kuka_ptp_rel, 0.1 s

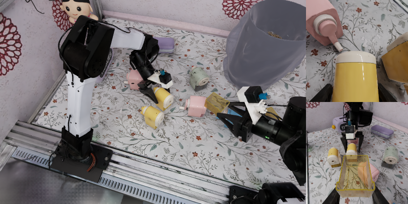R joints 18 38 25 -15 -41 -17, 193 -123 189, 43 83 -36, 88 -47 -2, 47. L joints -17 121 81 -65 45 109, 285 96 51, -37 -62 -70, -86 51 0, 60. Camera -134 -5 695, 50 16 -85, 28 -96 -2

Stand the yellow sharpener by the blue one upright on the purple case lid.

R: PTP_REL {A1 5.45, A2 4.43, A3 0.38, A4 3.47, A5 4.03, A6 1.48}
R: GRIP(32.8)
L: PTP_REL {A1 0.07, A2 0.24, A3 0.30, A4 -0.29, A5 0.08, A6 0.34}
L: GRIP(29.6)
